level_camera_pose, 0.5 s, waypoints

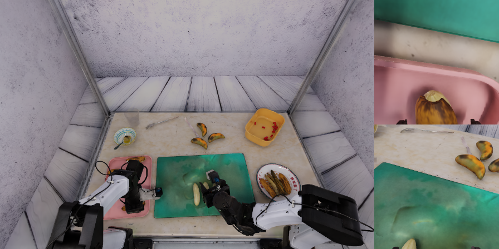R 80 776 363, -38 35 85, 91 -3 42, 52. L -220 859 299, -1 100 -1, 25 -1 -97, 46. Camera 888, -1 75 66, 100 1 0
R520694341462535585591497542052 L445715325499600499525499403046

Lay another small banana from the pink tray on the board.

L445718325499600501527501404047
